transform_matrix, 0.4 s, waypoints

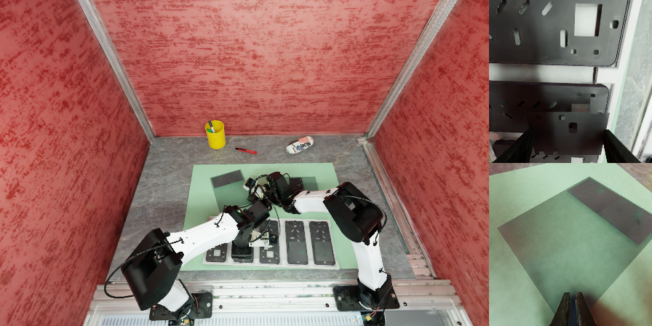R 384 56 19, 35 71 -61, 90 -43 1, 4. L 170 94 60, 3 -4 -100, -100 6 -3, 67. Camera -86 87 883, 61 -1 -79, -4 -100 -2
right matrix: 0.255 0.903 0.346 0.384 0.557 -0.429 0.711 0.056 0.791 0.011 -0.612 0.019; gripper: 0.004
left matrix: -0.059 -0.998 0.031 0.170 -0.997 0.058 -0.044 0.094 0.042 -0.033 -0.999 0.060; gripper: 0.067

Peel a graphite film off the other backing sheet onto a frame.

right matrix: 0.281 0.900 0.335 0.381 0.573 -0.437 0.694 0.054 0.770 -0.003 -0.638 0.011
left matrix: -0.072 -0.996 0.048 0.176 -0.996 0.068 -0.063 0.088 0.060 -0.052 -0.997 0.052; gripper: 0.064
